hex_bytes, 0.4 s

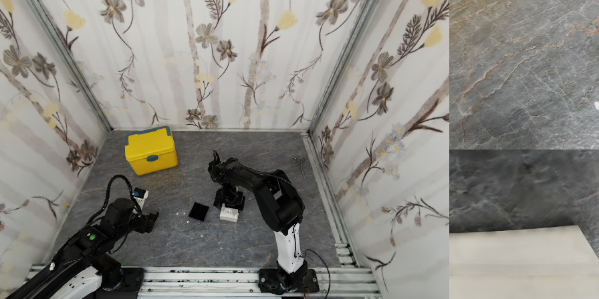R 29 843 370, 6 98 -18, 97 -10 -20, 72. L -293 784 333, 22 71 67, 95 -1 -31, 82. Camera 886, 1 77 64, 100 -1 0

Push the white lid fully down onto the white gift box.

82980C83484F7AA7F7455800800800800800800220
